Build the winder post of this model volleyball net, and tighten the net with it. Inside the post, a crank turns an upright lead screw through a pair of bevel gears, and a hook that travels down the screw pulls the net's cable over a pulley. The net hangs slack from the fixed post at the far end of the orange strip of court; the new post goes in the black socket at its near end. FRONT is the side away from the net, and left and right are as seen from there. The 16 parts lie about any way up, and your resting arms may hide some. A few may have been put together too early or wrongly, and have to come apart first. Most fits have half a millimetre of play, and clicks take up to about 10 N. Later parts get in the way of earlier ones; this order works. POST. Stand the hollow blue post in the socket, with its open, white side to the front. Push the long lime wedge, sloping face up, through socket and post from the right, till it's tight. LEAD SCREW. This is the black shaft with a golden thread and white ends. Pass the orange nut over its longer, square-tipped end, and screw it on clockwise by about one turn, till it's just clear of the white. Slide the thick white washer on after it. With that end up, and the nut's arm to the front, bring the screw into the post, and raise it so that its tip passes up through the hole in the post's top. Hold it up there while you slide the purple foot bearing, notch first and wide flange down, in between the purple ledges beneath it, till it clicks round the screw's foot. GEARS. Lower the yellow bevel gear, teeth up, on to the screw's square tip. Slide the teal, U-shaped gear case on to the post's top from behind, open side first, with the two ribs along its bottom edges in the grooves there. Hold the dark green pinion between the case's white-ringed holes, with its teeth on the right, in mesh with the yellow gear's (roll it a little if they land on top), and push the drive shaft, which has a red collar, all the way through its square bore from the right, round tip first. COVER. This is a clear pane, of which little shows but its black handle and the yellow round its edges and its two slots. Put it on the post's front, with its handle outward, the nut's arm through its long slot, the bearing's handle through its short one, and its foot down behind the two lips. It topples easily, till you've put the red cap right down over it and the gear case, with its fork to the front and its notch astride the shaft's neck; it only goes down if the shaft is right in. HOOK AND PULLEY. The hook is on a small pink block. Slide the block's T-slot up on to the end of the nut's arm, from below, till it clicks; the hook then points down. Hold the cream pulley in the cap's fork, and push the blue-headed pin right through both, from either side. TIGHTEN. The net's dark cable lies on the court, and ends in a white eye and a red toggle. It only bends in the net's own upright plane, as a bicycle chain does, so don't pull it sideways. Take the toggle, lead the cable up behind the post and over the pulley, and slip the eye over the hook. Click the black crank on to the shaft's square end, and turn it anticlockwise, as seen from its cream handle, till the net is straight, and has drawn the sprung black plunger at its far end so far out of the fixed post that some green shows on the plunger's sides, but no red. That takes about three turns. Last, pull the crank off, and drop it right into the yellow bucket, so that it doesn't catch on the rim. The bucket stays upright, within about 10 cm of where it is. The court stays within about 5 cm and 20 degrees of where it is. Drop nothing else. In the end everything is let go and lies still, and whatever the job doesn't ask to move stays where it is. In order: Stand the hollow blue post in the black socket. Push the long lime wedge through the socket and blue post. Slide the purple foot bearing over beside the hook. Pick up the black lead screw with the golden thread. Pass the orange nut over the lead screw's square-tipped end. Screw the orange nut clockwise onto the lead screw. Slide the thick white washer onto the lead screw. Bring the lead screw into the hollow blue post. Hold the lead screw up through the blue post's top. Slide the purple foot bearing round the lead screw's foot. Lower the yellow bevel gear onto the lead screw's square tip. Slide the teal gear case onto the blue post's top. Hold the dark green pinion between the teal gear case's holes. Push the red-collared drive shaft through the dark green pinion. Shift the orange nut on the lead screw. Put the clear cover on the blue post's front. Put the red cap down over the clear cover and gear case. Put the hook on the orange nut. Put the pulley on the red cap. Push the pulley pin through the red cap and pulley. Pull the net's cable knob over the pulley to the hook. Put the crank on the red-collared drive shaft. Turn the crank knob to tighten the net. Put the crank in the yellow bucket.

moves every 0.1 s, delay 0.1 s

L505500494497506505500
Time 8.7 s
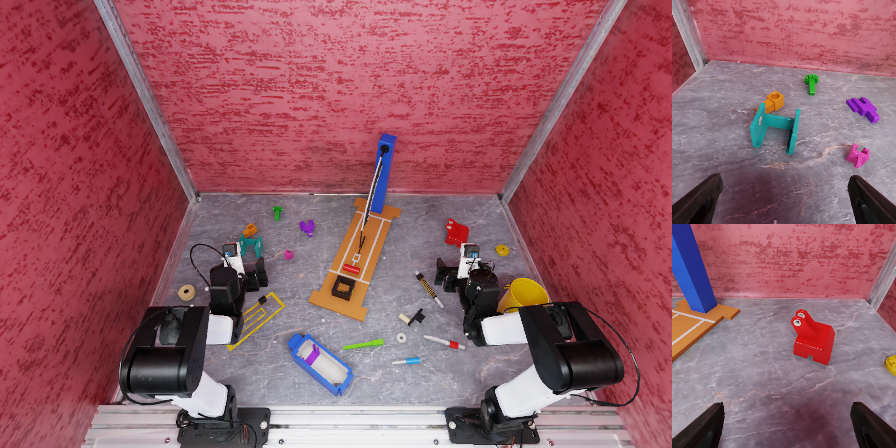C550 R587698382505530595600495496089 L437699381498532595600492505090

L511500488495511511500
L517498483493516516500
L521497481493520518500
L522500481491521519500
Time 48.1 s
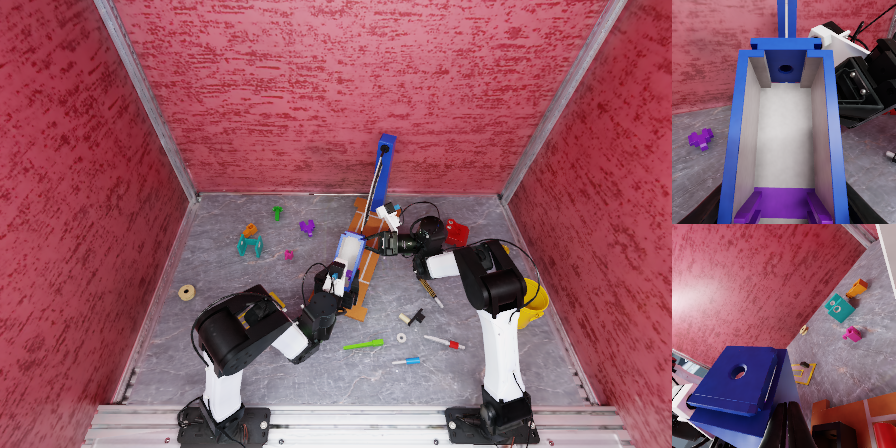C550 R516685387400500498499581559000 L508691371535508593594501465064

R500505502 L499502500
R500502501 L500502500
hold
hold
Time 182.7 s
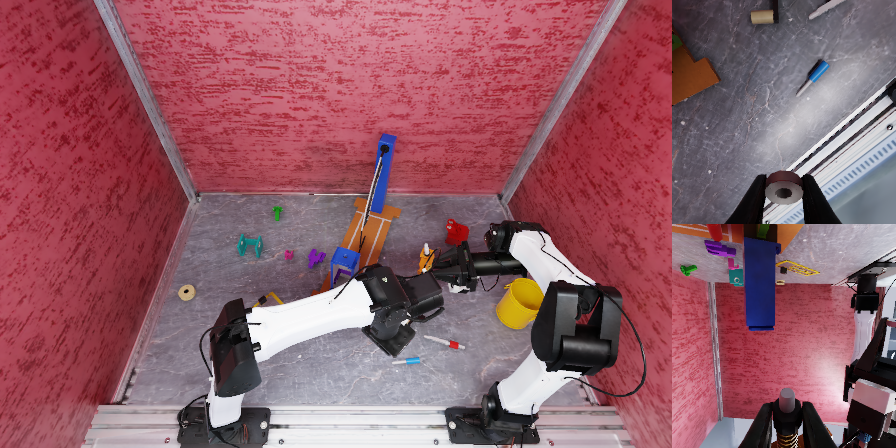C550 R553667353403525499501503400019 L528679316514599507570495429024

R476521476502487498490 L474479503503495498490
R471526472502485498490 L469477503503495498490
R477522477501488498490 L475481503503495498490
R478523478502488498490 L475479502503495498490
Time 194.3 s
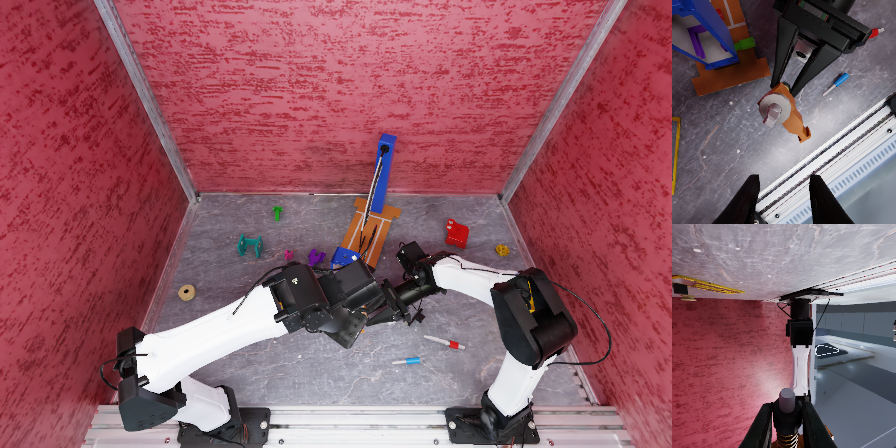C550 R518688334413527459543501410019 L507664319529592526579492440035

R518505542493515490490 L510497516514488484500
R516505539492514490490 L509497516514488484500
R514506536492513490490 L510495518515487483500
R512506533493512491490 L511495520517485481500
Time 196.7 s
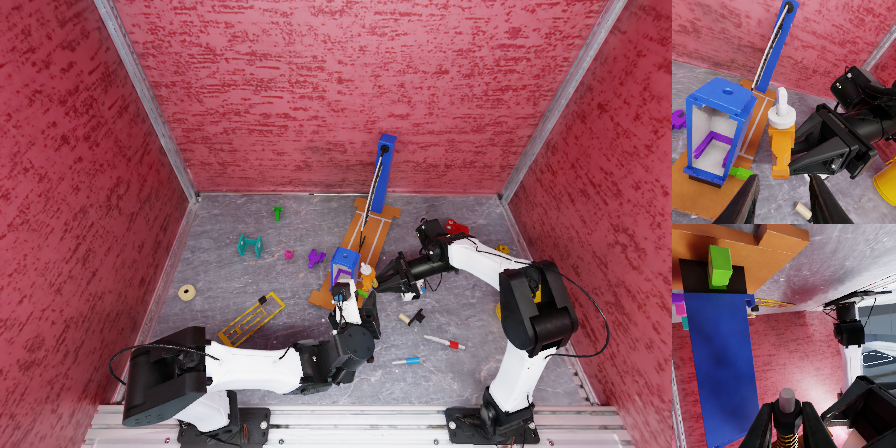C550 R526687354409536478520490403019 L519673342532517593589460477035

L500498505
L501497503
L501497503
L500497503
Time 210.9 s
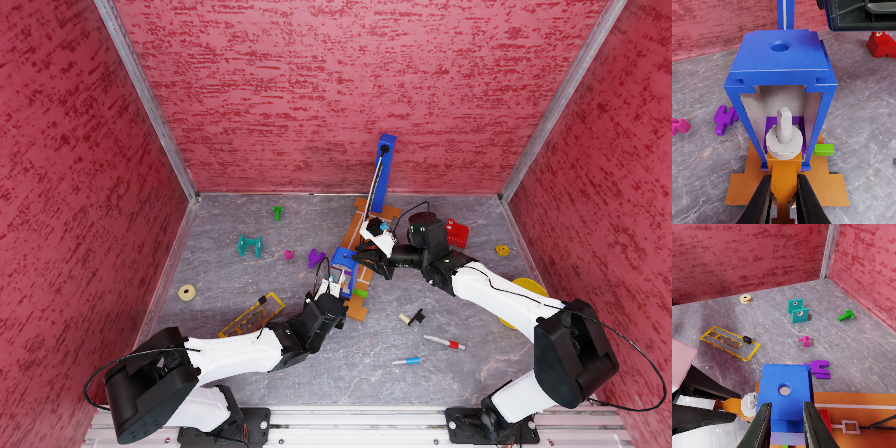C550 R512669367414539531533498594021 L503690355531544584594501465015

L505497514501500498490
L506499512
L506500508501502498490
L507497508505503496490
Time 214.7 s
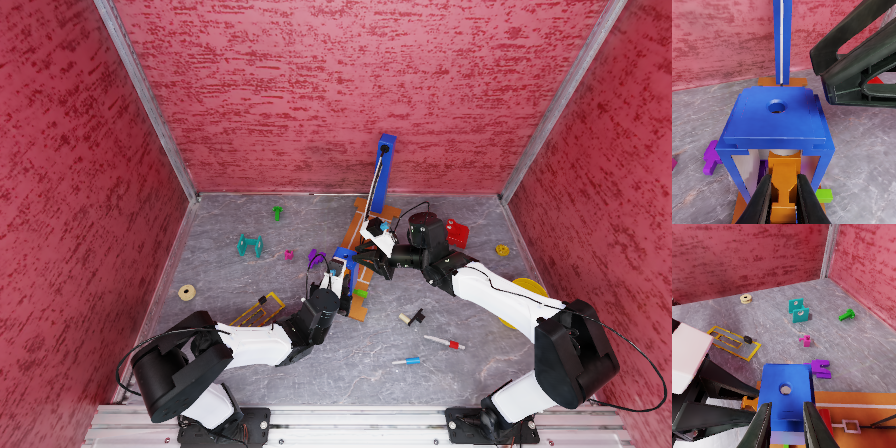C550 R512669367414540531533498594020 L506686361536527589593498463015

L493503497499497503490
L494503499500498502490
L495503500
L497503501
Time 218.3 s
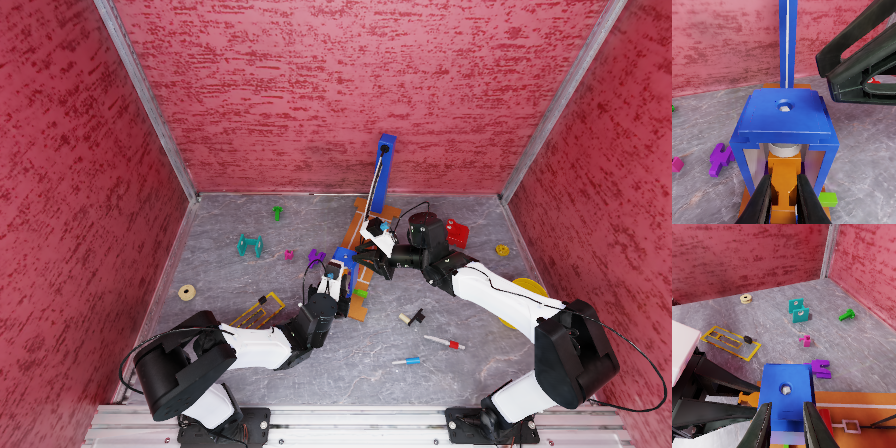C550 R512669367414540531533498594020 L505686362535521591594499465016

L503503508508502496500
L503502508509503496500
L502501506507503497500
L501499504505503497500
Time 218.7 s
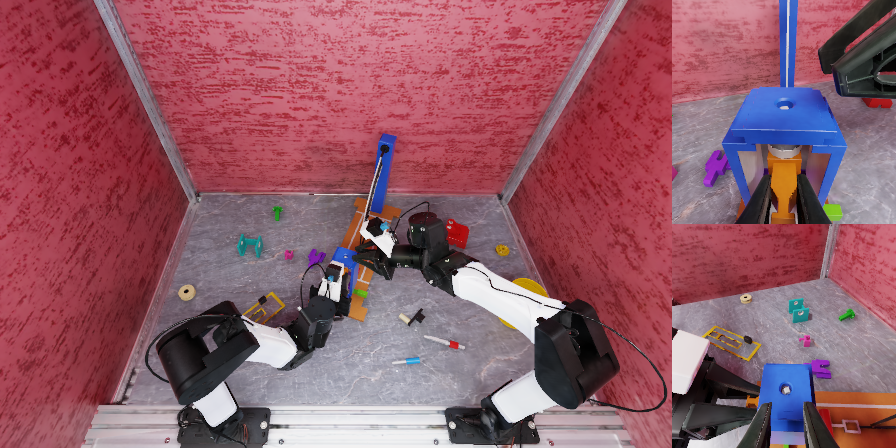C550 R512669367414540531533498594020 L506687364535515593594499465016

L500498502503502498500
L500498501503502498500
L500499501503502498500
L500499501503502499500
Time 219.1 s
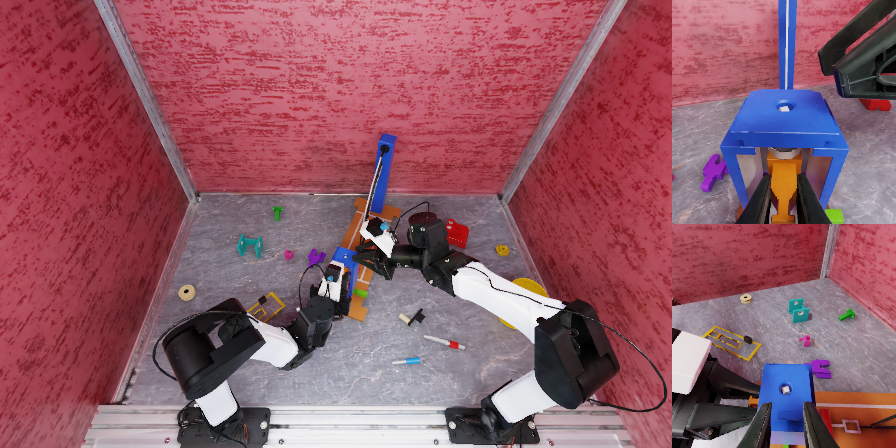C550 R512669367414540531533498594020 L506687364536512593593498464016

hold
hold
hold
hold
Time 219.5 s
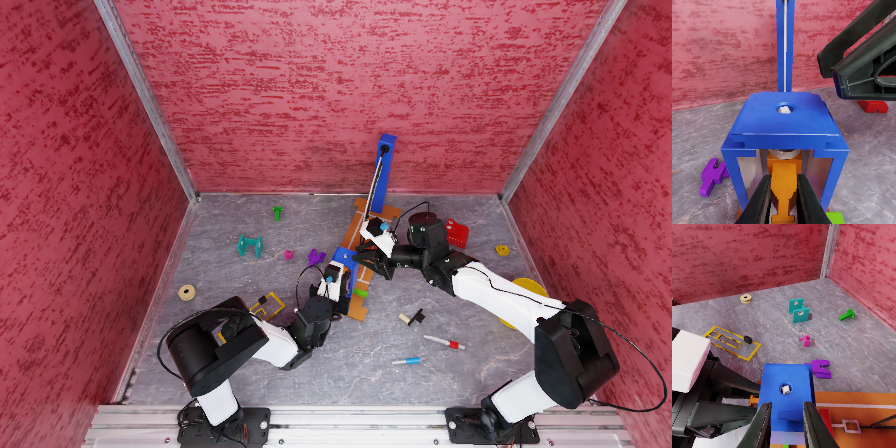C550 R512669367414540531533498594020 L506687365537510592593499463016

hold
hold
L500502499
L500503499
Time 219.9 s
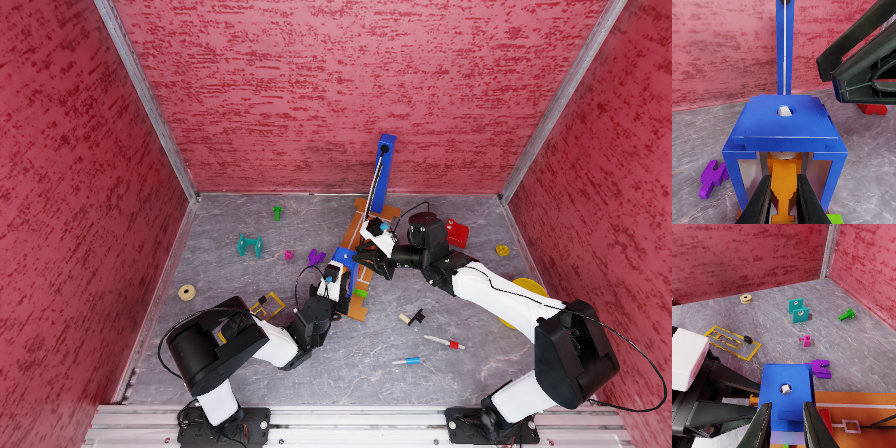C550 R512669367414540531533498594020 L506687365537510592593498463016

L500501498497499502490
L501499496496498503490
L501497496495498504490
L500495497495497504490
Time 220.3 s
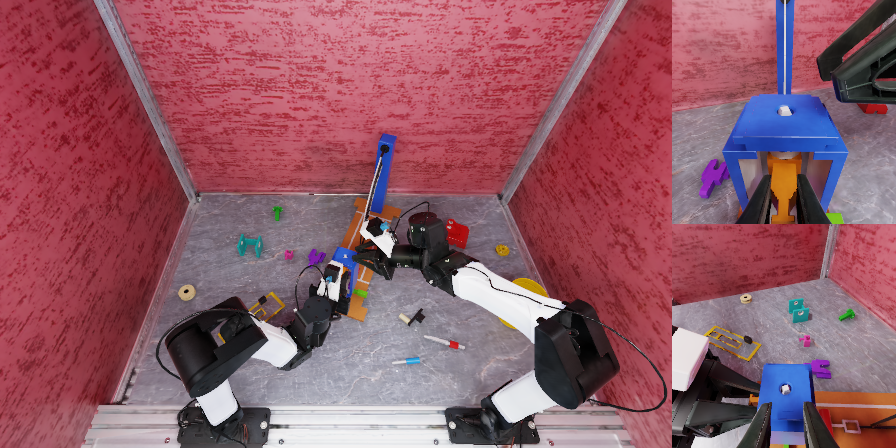C550 R512669367414540531533498594020 L506686364537511592593499463016

L500493498496497504490
L499494498496498503490
L499494499497498502490
L500492499497498501490
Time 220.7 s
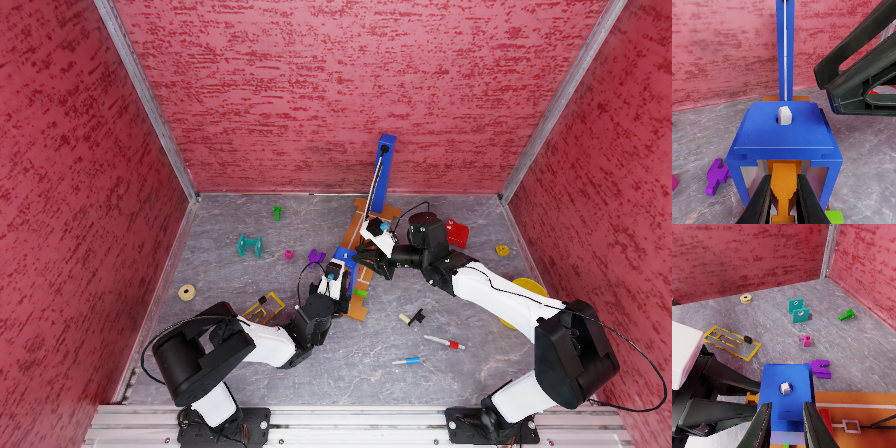C550 R512669367414540531533498594020 L506685364536513592593501463015

L500494499498498501490
L500496499498498501490
L500496499
L500497499
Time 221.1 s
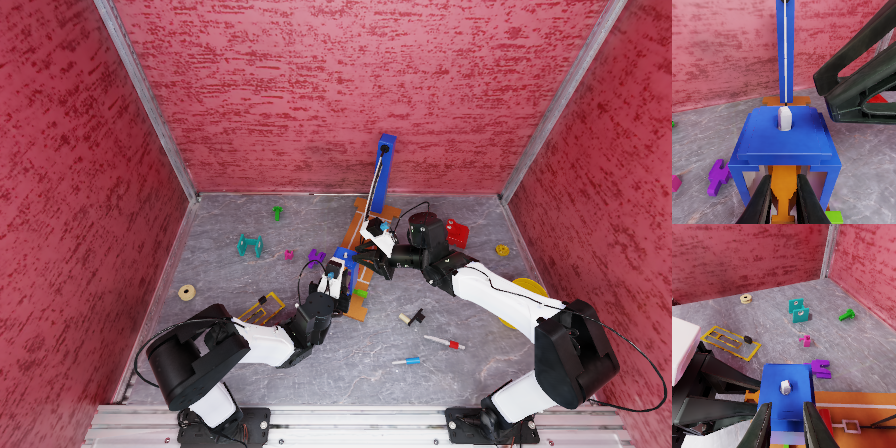C550 R512669367414540531533498594020 L506684364536514592593501464015

L500496499
L500496499
L500497499
hold
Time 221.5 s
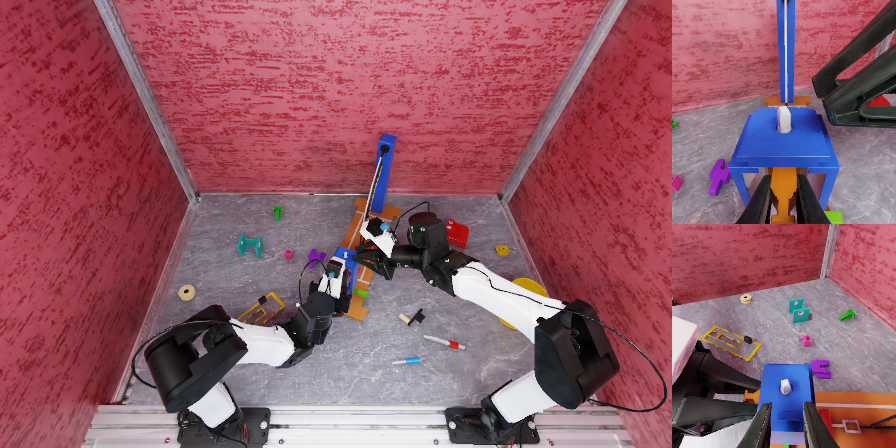C550 R512669367414540531533498594020 L506683364535515592593501464015

hold
hold
hold
hold
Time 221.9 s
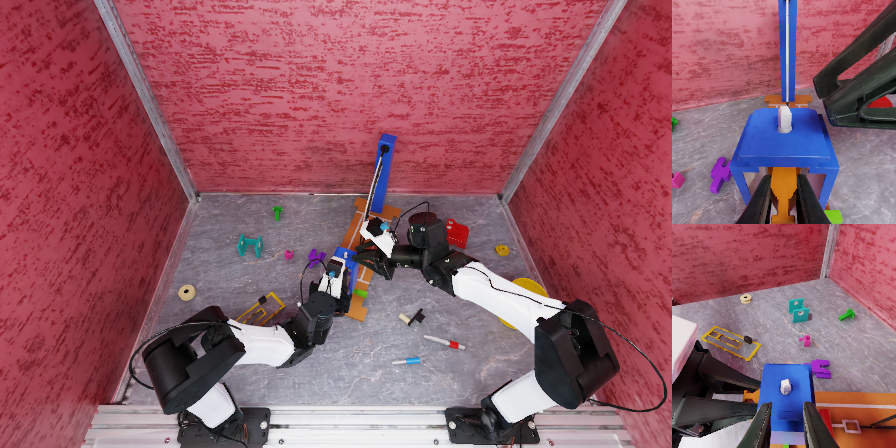C550 R512669367414540531533498594020 L506683364534515593594501465015

hold
R496501502
R492503503
R488504504
R486505507
R490505509
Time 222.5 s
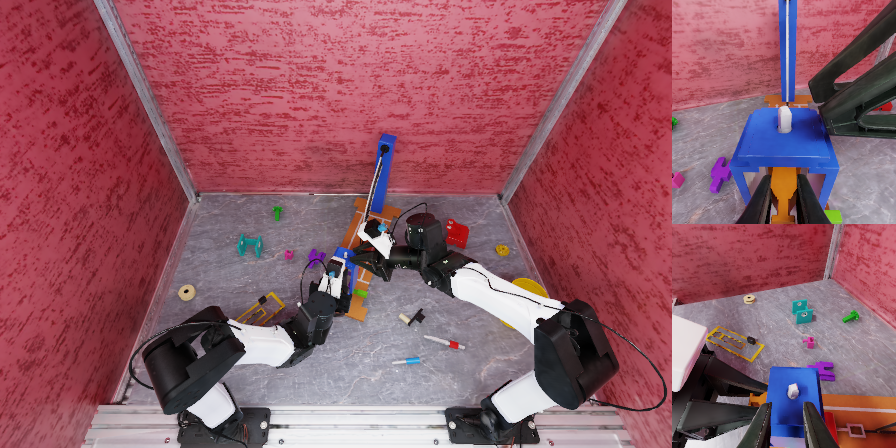C550 R510669365413539529531498595020 L506683364534515593594501465015

R491505512
R491501513
R489501513
R489502513
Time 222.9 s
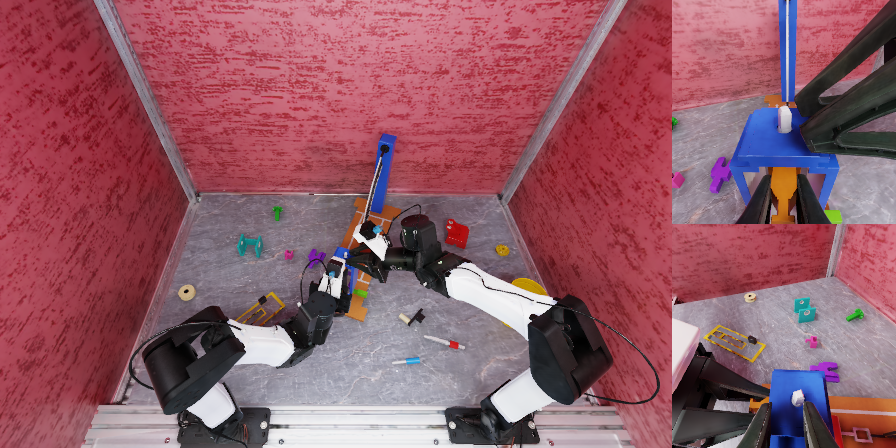C550 R508671366413540529531499595020 L506683364534515593594501465015

R489502513
R490502513
R491502512
R491502509
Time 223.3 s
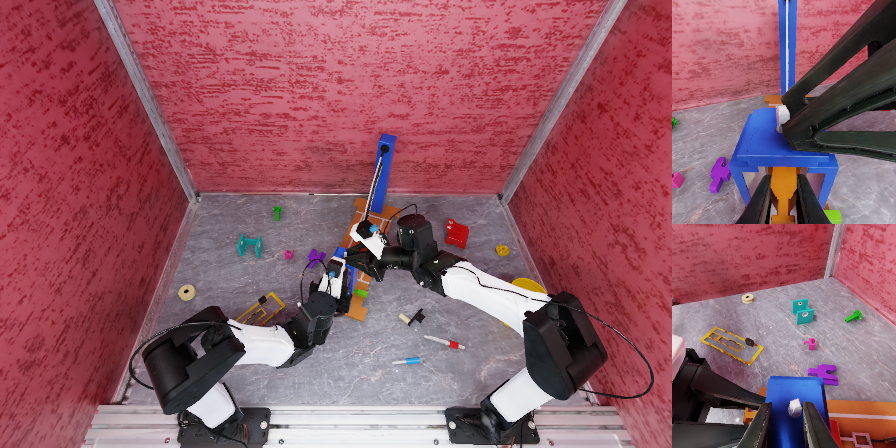C550 R507671367413540530532499595020 L506683364534516593594501465015

R491502509
R492503509
R491502509
R491502509
R492502508
R496501507
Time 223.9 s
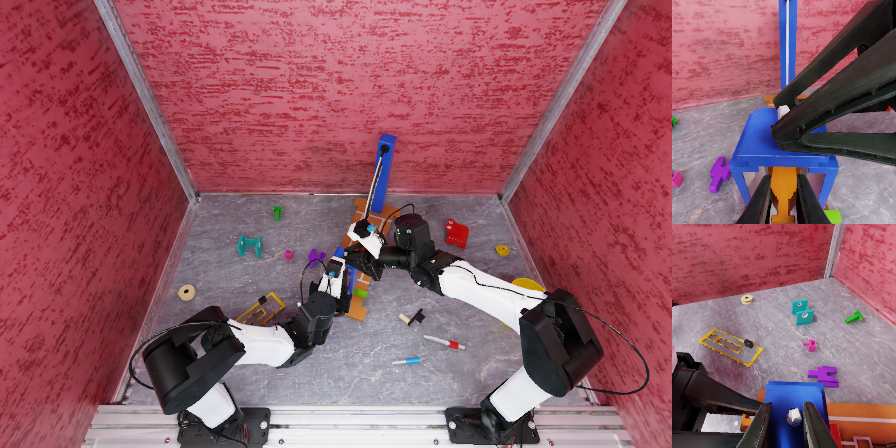C550 R505672368413540530532499595020 L506683364534515593594500465015

R501500505
R502500504
R502500503
R502500502
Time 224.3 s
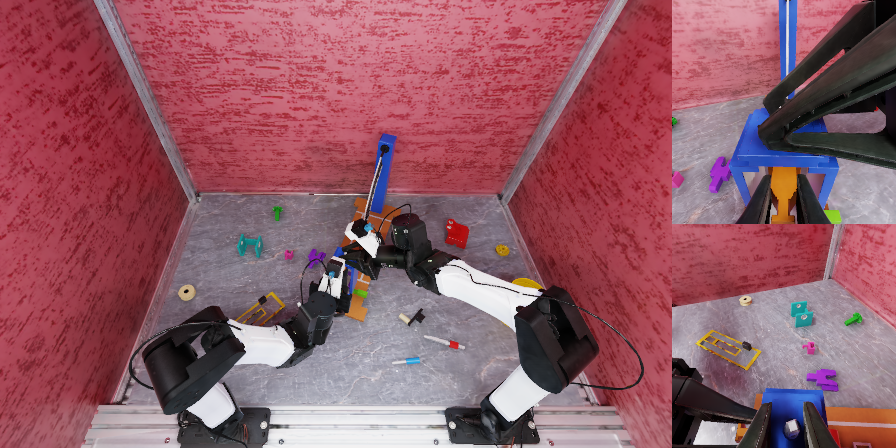C550 R504672369413539530532498595020 L506683364534515593594500465015

hold
hold
R500500500500500500480
R500500499500500500480
R499500497499499500493
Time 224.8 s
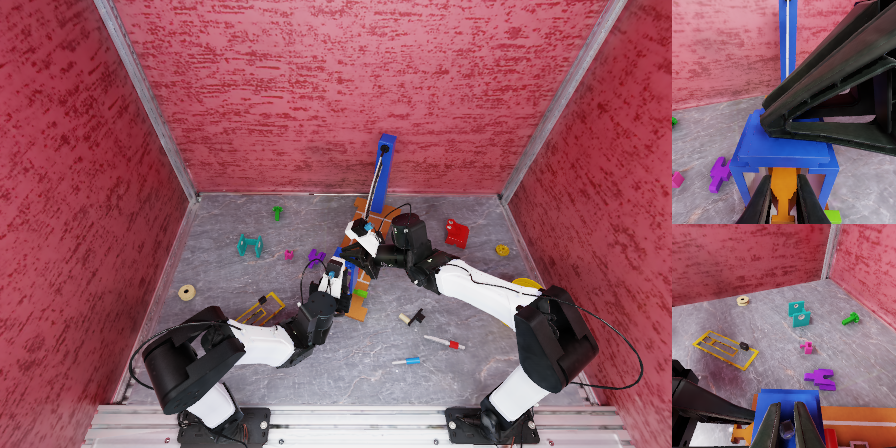C550 R504672369414539532533498594008 L506683364534515593594500465015

R500500498500499500493
R500500499500499500493
R500500499
hold
R500500498
hold
hold
hold
R500500498
hold
hold
R500501498
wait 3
L500500500500500500514
L500500500500500500510
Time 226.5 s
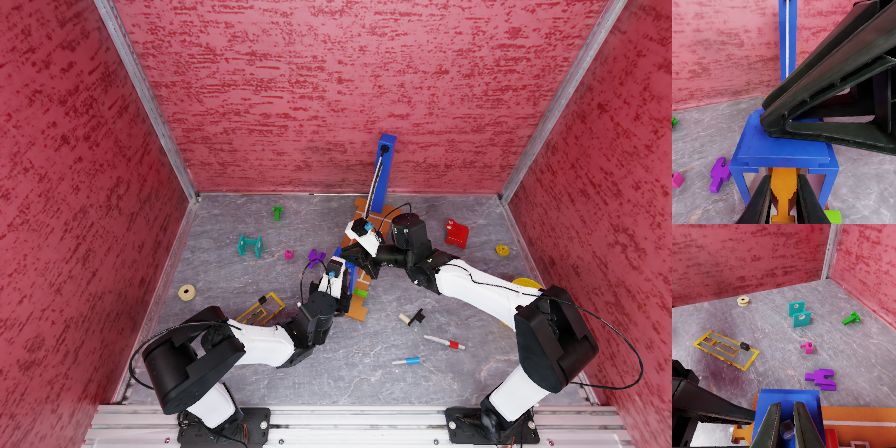C550 R504672369414539531533498594008 L506683364534515593594501465017

L500500500500500500508
L500503500
L500504500
L500504500
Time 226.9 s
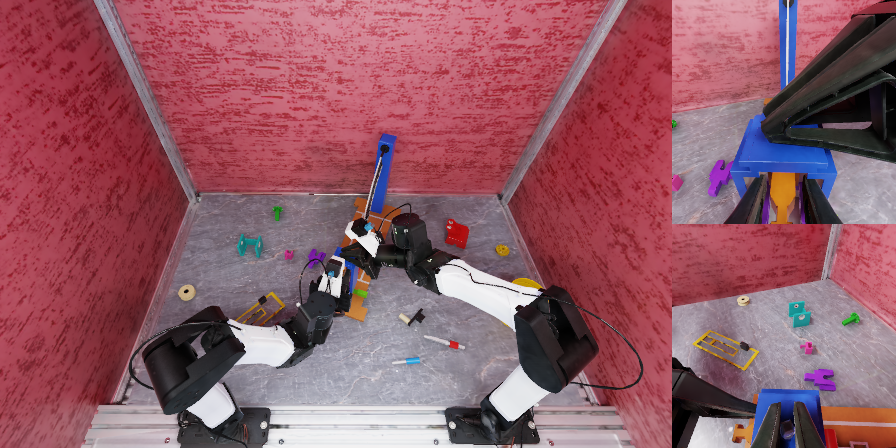C550 R504672369414539531533498594008 L506682364535514593594500465025

L497503493
L495502486
L494502486
L491506485498499502500
L489511488497498503500
L489515487496498504500
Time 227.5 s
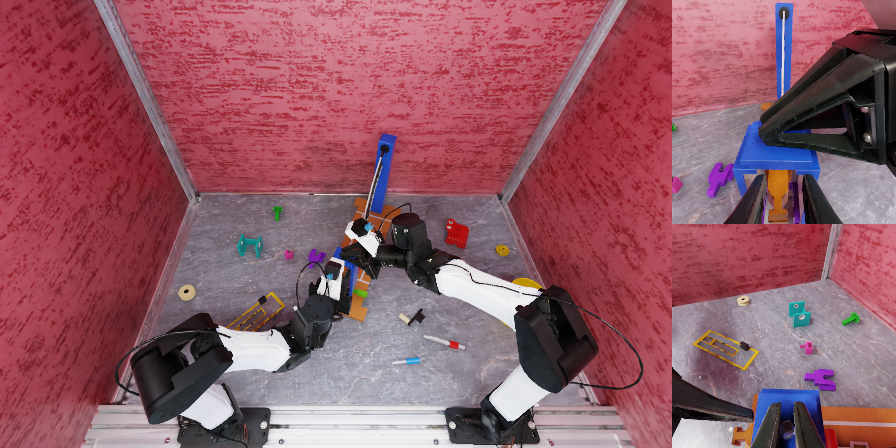C550 R504672369414539531533498594008 L506678360536511592593498464025

L490514488496498504500
L490513489496498504500
L490513489496498503500
L489514489496498503500
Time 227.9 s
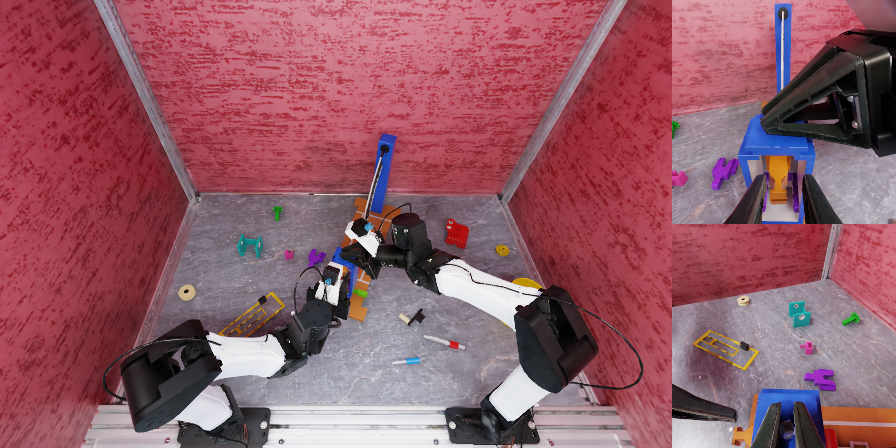C550 R504672369414539531533498594008 L505677357537512592593499463025

L491515492496498503500
L492516495496498503500
L493516497497498503500
L493516497497498503500
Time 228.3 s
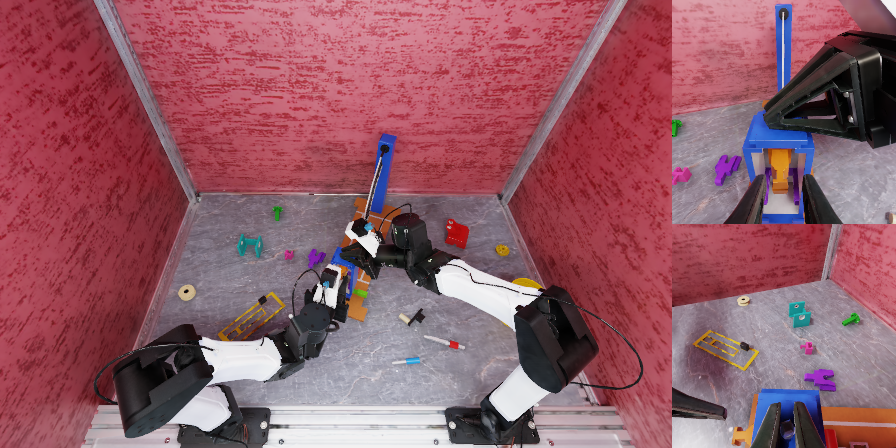C550 R504672369413539531533498594008 L504677355536512592593499464025

L494515497497498503500
L495514498497498502500
L496512498497499502500
L497510499498499502500
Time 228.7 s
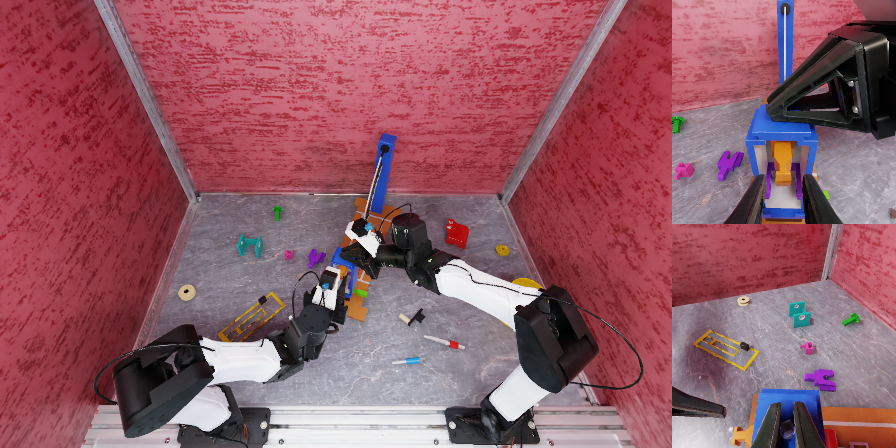C550 R504672369413539531533498594008 L503679355535513593593500464025

L498507499
L499504500
L500503500
L500502500
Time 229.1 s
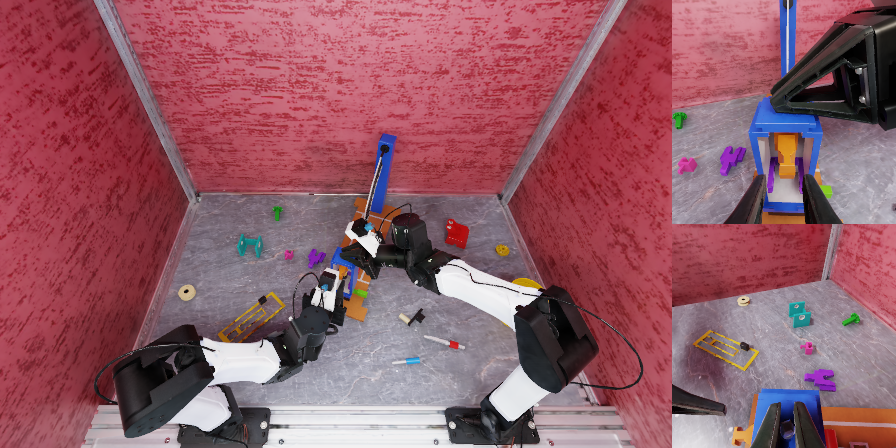C550 R504672369413539531533498594008 L502680355534515593594500465025

hold
R500498499
R500496499
R500496500
R500496500
R500497500
R500497500
R500497500
R500496500
R500496500
R500496500
R500496501
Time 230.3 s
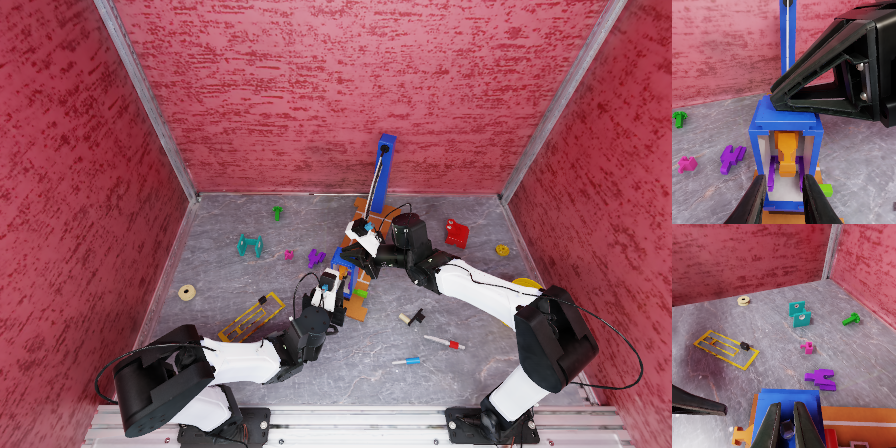C550 R505672369413539531533498594008 L502681355534515593594501465025

R500496500
R500495501
R500495500
R500495500
R500496500 L489509503496501501511
R500496500 L477518506491501503511
R500496500 L478517505492502502507
R499495500 L478516508491503501500
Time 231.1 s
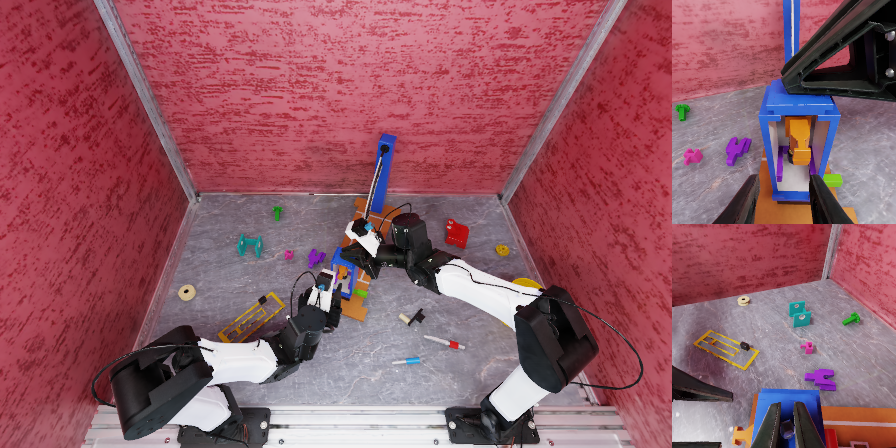C550 R505672369414539531533498594008 L498685356533521592594503466035

R500496500 L481519509490505501500
R500496500 L478523512489504501500
R500495501 L480525515489505501500
R500495500 L484524517490506500500
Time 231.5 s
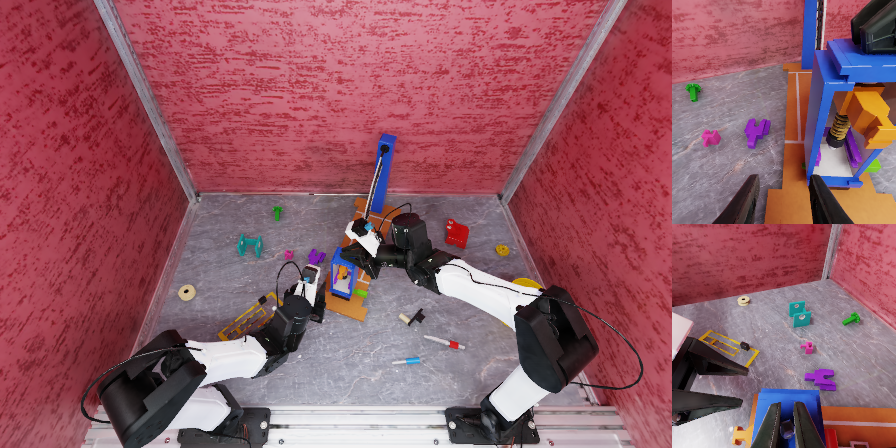C550 R505672369414539531533498594008 L488692360531531590594502467035

R500496500 L485525520491507501500
R499495500 L488526522492508502500
R500496500 L490521525494508501500
R500495500 L493514528496508500500
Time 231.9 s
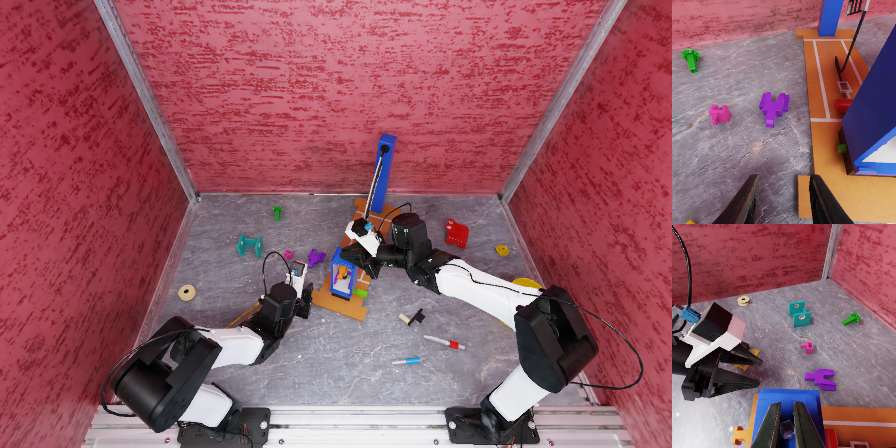C550 R505672369414539531533498594008 L478707366529548583594500467035

R500496501 L501504531500507498500
R500495500 L506498531503507497500
R500496500 L509497528504507497500
R500495500 L507495525504505498500
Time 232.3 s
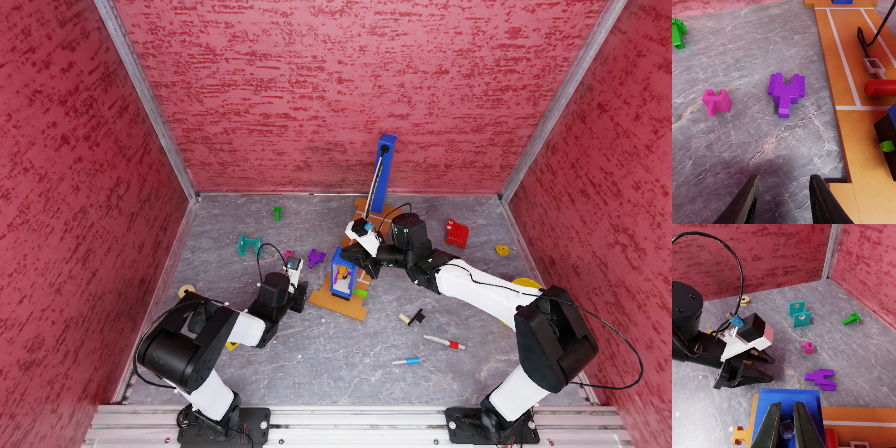C550 R505672369414539531533498594008 L475713372531553579593498464035

R500496500 L506492523505504498500
R500495500 L506489520506504498500
R499495500 L506489518506503498500
R499495500 L508490516506503498500
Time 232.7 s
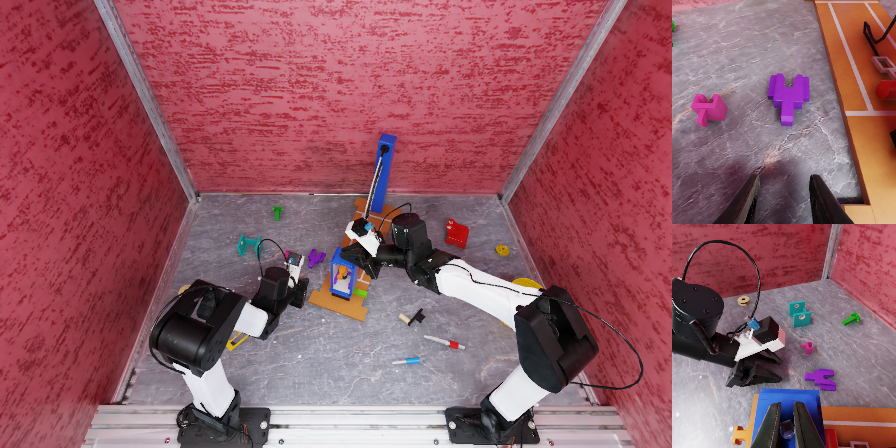C550 R505672369414539531533498594008 L476716376533554577593498463035

R500495500 L509490517506503498500
R500495501 L510489517506502498500
R500495501 L510489518506502498500
R500496500 L509488516506502498500
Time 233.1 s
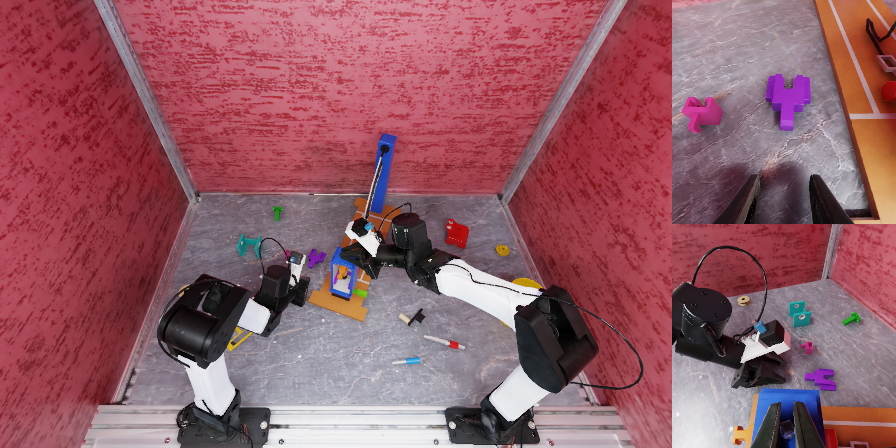C550 R505672369414539531533498594008 L477717378533554577592498462035

R500496500 L507487513506502498500
R500496500 L506487510505502498500
R500496500 L506486510505502498500
R500496500 L507486510505502498500
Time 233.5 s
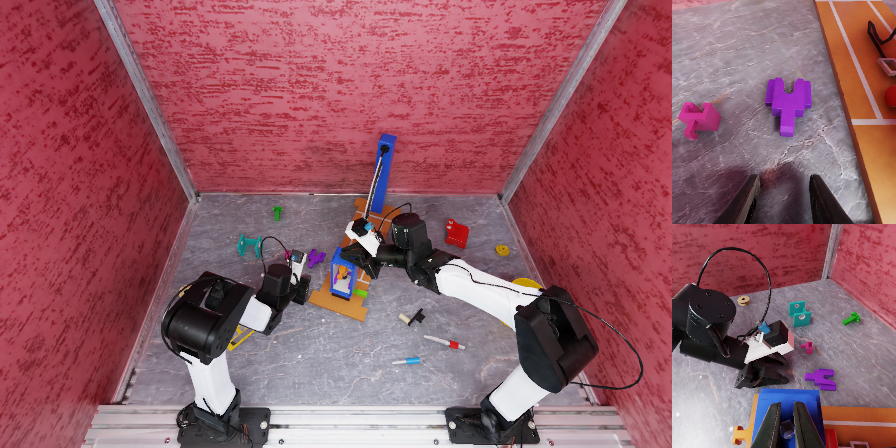C550 R505672369414539531533498594008 L477717380533554577592498462035

R500496500 L507487509505502498500
R500496500 L505489508505502498500
R500495500 L503493504503501499500
R500496500 L502497502
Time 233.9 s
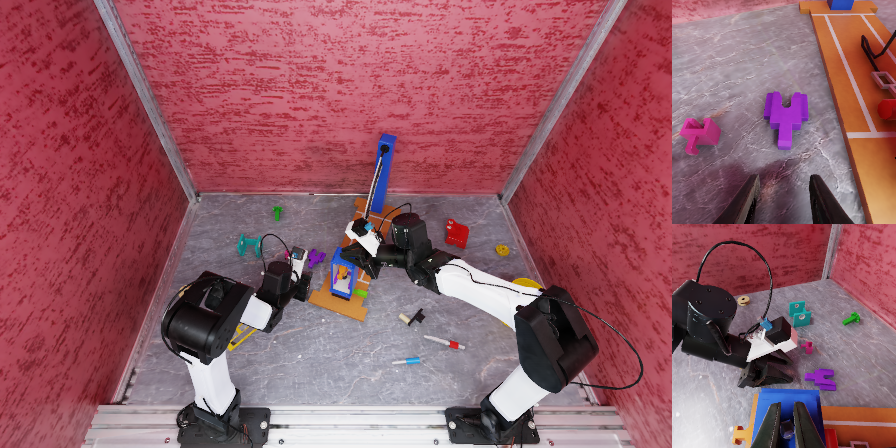C550 R505672369414539531533498594008 L478715382535551579592498461035

R500496500
R500496500
R500496500
R500495500
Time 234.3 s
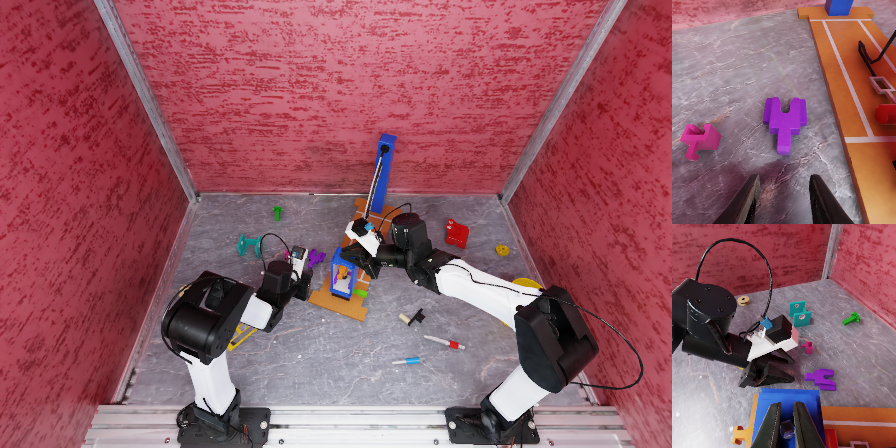C550 R505672369414539531533498594008 L479714382535550579592498460035

R500495500
R500496500 L501504508
R500496500 L503506514500501501500
R500496500 L504507516
R500495500 L504506513
R500495500 L503505510
